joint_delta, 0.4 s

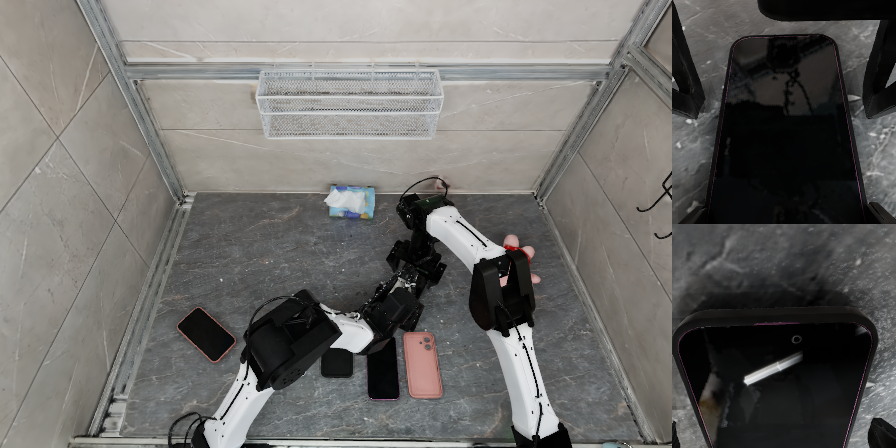R joints 21 142 126 -78 -4 51, 430 -128 25, -9 4 -100, -51 -86 2, 91. L joints -54 127 68 22 -20 -14, 371 -97 13, 72 -40 -57, -49 -87 0, 74. Camera -108 68 899, 63 1 -77, 1 -100 0

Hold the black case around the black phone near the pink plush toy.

R500502470532501500501 L501503497493505503482
